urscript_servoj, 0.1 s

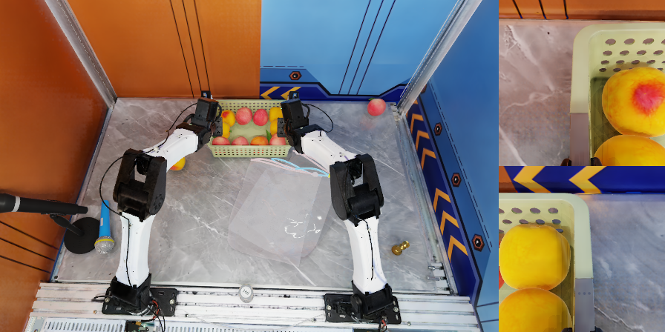R joints 21 134 103 -13 15 13, 587 -124 80, 75 1 -66, 2 -100 1, 11. L joints -18 131 98 -11 -14 -13, 583 160 80, 74 3 -67, 3 -100 -1, 11. Camera -99 -11 933, 51 3 -86, 3 -100 -1
servoj([0.3701, 2.3439, 1.7949, -0.2219, 0.2606, 0.2326]) # right
rq_move(224) # right
servoj([-0.3112, 2.2810, 1.7073, -0.1949, -0.2500, -0.2334]) # left
rq_move(224) # left

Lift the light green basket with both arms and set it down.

servoj([0.3680, 2.3375, 1.8454, -0.2789, 0.2588, 0.2315]) # right
rq_move(251) # right
servoj([-0.3073, 2.2726, 1.7549, -0.2490, -0.2405, -0.2244]) # left
rq_move(253) # left
